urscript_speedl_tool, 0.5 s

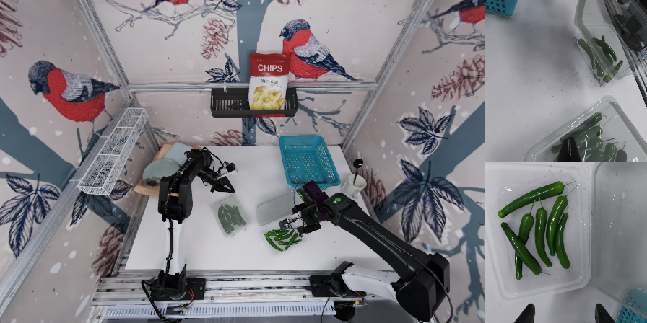R 214 753 313, -24 95 19, -30 -26 92, 44. L -48 773 469, 81 51 -29, -9 -38 -92, 0. Camera 898, 0 77 64, 100 0 0

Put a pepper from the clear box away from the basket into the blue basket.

speedl(in_tool([-0.017, -0.006, 0.011, 0.38, 0.12, 0.05]), a=5) # right
rq_move(173) # right
speedl(in_tool([0.001, -0.001, 0.001, 0.00, 0.00, -0.01]), a=5) # left
rq_move(255) # left
